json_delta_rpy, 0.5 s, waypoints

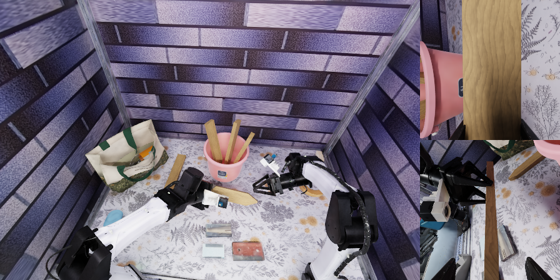R 301 -136 198, -6 95 -31, 68 -19 -71, 65. L 304 38 166, 51 -56 -65, -69 19 -70, 48. Camera -115 51 885, 70 -1 -71, -1 -100 1

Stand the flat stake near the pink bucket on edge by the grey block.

{"right": {"position": {"x": -3.3, "y": 19.2, "z": -16.9}, "rotation": {"roll": 0.1, "pitch": 0.1, "yaw": 0.3}, "grip": 0.57}, "left": {"position": {"x": -0.4, "y": 0.3, "z": -0.8}, "rotation": {"roll": -0.1, "pitch": 0.4, "yaw": 0.0}, "grip": 0.31}}
